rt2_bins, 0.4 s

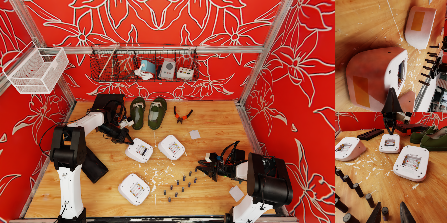R 264 -203 63, 33 91 -26, 94 -34 1, 25. L 387 144 67, -14 -70 -70, -31 -64 71, 0. Camera -110 -45 873, 67 0 -75, 0 -100 0

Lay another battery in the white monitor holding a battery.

0 127 128 128 128 129 128 186 128 128 128 128 128 128 255
